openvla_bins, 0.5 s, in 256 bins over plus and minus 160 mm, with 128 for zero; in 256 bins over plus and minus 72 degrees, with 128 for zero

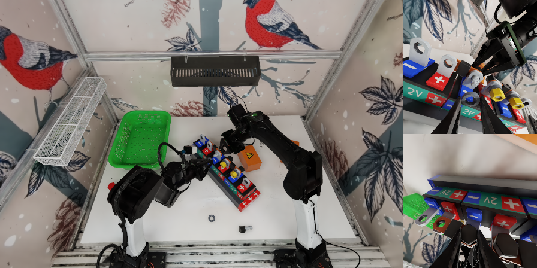R 98 73 899, -43 51 74, 53 81 -25, 24. L 30 120 889, 78 -43 46, 56 17 -81, 29. Camera 887, 0 -64 -77

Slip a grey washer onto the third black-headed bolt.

128 128 128 128 128 128 0 128 128 128 128 128 128 0
